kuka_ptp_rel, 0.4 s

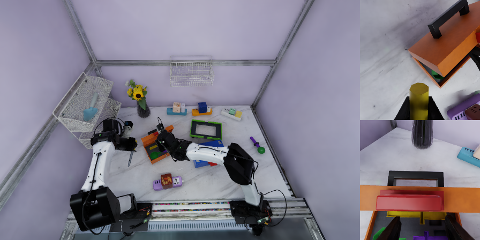R joints 60 119 89 -5 26 15, 350 158 140, 74 42 -53, 51 -86 3, 57. L joints 13 73 64 -59 20 18, 287 306 175, 43 -26 -87, -22 -96 18, 20. Camera -128 63 874, 64 -1 -77, -2 -100 0

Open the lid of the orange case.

R: PTP_REL {A1 0.80, A2 4.04, A3 -11.37, A4 33.32, A5 2.62, A6 -9.16}
R: GRIP(57.9)
L: GRIP(5.0)
